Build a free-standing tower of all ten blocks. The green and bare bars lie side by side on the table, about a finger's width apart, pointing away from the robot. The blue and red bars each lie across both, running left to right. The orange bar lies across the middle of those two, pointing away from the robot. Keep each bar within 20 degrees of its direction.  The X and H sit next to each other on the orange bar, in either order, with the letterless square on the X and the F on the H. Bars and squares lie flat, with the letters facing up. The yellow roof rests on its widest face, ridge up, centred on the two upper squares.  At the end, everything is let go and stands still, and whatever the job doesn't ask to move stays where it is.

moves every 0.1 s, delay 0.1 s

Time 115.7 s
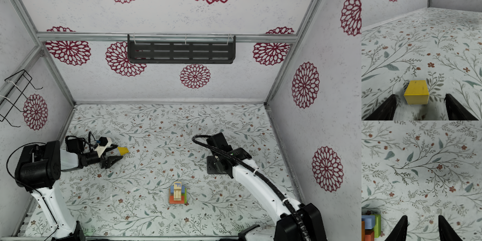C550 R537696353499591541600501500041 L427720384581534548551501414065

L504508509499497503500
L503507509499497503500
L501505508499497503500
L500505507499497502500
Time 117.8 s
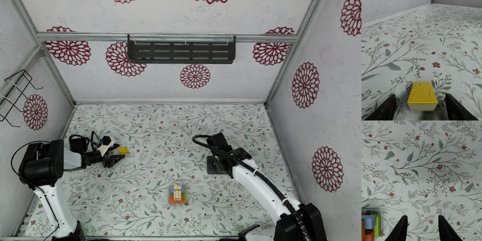C550 R537696353499591541600501500041 L428722387579537550553502415056

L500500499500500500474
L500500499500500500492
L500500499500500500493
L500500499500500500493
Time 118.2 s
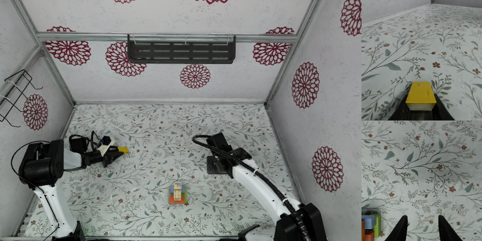C550 R537696353499591541600501500041 L428722387579537550553502415029

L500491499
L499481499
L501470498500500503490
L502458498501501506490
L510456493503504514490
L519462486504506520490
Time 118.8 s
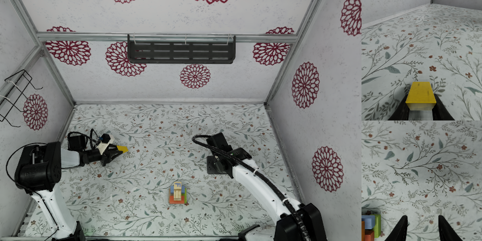C550 R537696353499591541600501500041 L428716386578539549553501415029

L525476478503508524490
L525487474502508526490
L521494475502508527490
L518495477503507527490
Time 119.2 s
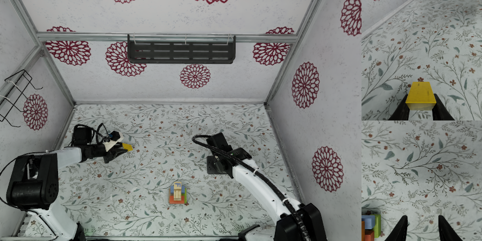C550 R537696353499591541600501500041 L438706380573553543542514410029

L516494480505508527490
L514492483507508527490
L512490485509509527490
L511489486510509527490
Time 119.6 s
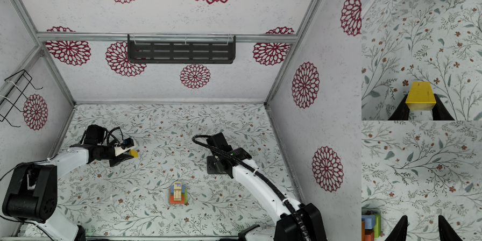C550 R537696353499591541600501500041 L446706373563569536527525407029

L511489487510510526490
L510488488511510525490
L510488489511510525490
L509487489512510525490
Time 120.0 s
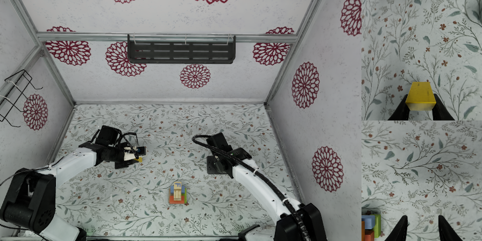C550 R537696353499591541600501500041 L453705367550580534507535407029

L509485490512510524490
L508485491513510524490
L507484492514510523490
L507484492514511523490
